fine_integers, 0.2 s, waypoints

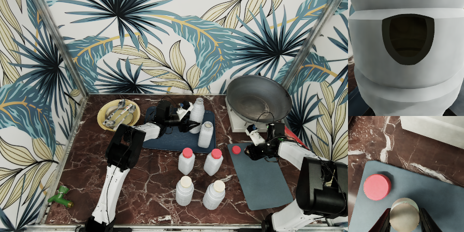R 354 -316 37, 41 21 -89, 39 -92 -4, 39. L 496 -60 90, 22 -95 -20, -96 -24 10, 59. Camera -97 51 884, 61 -1 -79, 0 -100 1
35374,-31572,3726,-28791,-5677,-6902,3911,49629,-5978,8978,15827,-11292,11836,5855

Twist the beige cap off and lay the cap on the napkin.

36601,-32154,1964,-29108,-5165,-7479,0,51855,-7128,12820,15464,-11180,13483,1786
